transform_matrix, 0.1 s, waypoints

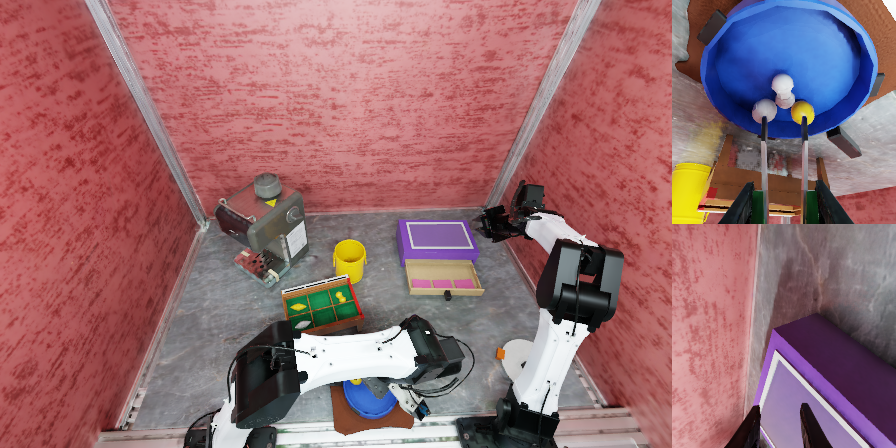R 536 -412 134, 67 23 -71, -67 -24 -71, 23. L 124 -11 111, 30 28 -91, -68 74 0, 38. Camera -99 62 803, 70 -1 -71, -4 -100 -2
right matrix: 0.334 -0.665 0.668 0.536 -0.942 -0.244 0.228 -0.412 0.011 -0.705 -0.709 0.134; gripper: 0.023
left matrix: -0.670 -0.678 0.303 0.124 -0.618 0.735 0.279 -0.011 -0.412 0.000 -0.911 0.111; gripper: 0.038

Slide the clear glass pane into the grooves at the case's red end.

right matrix: 0.341 -0.664 0.666 0.536 -0.940 -0.250 0.232 -0.412 0.012 -0.705 -0.709 0.135; gripper: 0.024
left matrix: -0.681 -0.670 0.295 0.123 -0.608 0.742 0.281 -0.016 -0.408 0.012 -0.913 0.092; gripper: 0.037
